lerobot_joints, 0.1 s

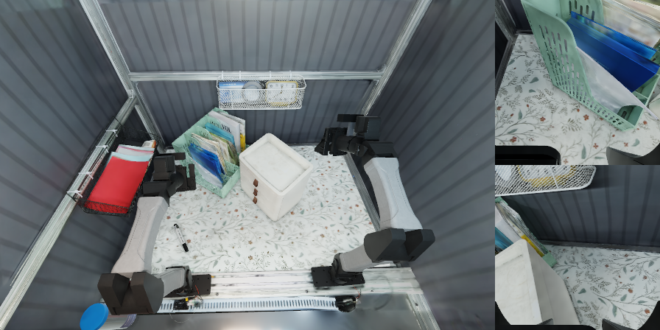R joints -5 87 99 -47 -23 1, 403 -272 322, 78 32 -54, 22 -94 -24, 56. L joints -1 73 70 -40 0 -1, 336 296 223, 73 -2 -68, -1 -100 2, 74. Camera -107 54 899, 62 -3 -79, -6 -100 -1
{"right_j1.pos": -5.1, "right_j2.pos": 87.4, "right_j3.pos": 98.7, "right_j4.pos": -46.9, "right_j5.pos": -23.3, "right_j6.pos": 1.0, "right_grip.pos": 76, "left_j1.pos": -1.0, "left_j2.pos": 72.7, "left_j3.pos": 70.0, "left_j4.pos": -40.4, "left_j5.pos": 0.3, "left_j6.pos": -1.1, "left_grip.pos": 100}

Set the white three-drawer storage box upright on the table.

{"right_j1.pos": 4.7, "right_j2.pos": 90.1, "right_j3.pos": 98.9, "right_j4.pos": -41.6, "right_j5.pos": -23.8, "right_j6.pos": -5.5, "right_grip.pos": 76, "left_j1.pos": -1.0, "left_j2.pos": 72.7, "left_j3.pos": 70.0, "left_j4.pos": -40.4, "left_j5.pos": 0.3, "left_j6.pos": -1.1, "left_grip.pos": 100}
